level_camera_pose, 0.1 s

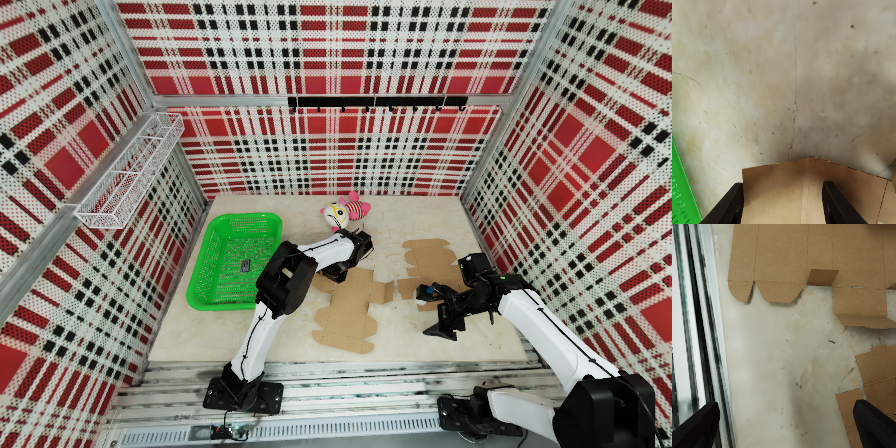R 265 725 306, -56 82 9, 16 1 99, 86. L -29 827 501, -43 86 26, 86 48 -17, 51. Camera 855, 1 75 66, 100 -2 0
R566681327444582509516501599086 L493707375457586526586548483051

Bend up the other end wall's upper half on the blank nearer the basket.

R566681327444582509516501599087 L492705375449582526581556485051
